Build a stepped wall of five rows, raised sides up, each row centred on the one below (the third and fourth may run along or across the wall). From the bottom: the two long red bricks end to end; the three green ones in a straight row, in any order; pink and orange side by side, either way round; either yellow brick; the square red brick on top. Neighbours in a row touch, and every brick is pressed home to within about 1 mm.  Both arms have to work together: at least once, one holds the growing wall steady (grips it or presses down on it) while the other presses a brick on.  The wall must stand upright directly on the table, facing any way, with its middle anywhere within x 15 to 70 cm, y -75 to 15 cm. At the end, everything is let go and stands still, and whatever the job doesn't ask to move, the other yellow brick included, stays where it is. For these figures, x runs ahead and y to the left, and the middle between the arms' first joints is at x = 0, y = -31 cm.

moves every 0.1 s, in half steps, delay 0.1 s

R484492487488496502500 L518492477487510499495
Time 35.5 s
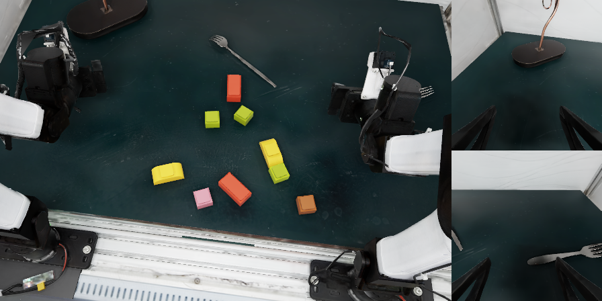C563 R573657368501544590600506496093 L418657384490544589599501511094

R468484473478492501500 L536482457475522498495
R431466442452482501485 L574464414450542500487
R403448421433474499485 L605458384429560504489
R388456392411472494481 L624468355409572513484
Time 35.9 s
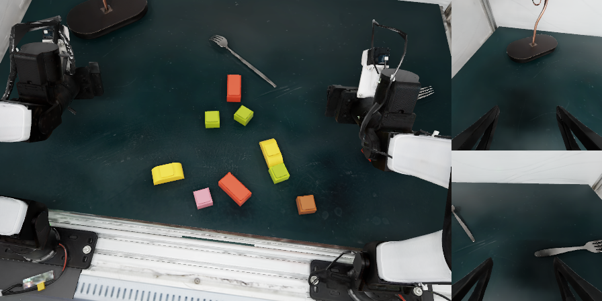C563 R564650364493555583600507504080 L426649377503554584600500496079

R389486365393472486489 L620494328394574524489
R397518340380472476483 L611516304386576538484
R405518328376472468489 L603510292386576547489
R435516348398480469490 L569508321407560545490
